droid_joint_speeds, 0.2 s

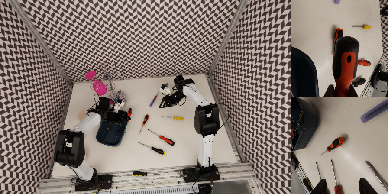R joints 8 123 104 -70 -43 -18, 398 -131 124, -8 67 -74, 42 -65 -64, 42. L joints -14 99 62 -29 46 -12, 334 100 107, 10 -77 -63, -26 -63 73, 17. Camera -93 -8 993, 55 -1 -84, -7 -100 -3

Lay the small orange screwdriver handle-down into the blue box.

[-0.02, 0.13, 0.25, -0.36, 0.49, -0.65, 0.54, 0.00, -0.13, 0.13, -0.53, -0.66, 0.34, 1.00]
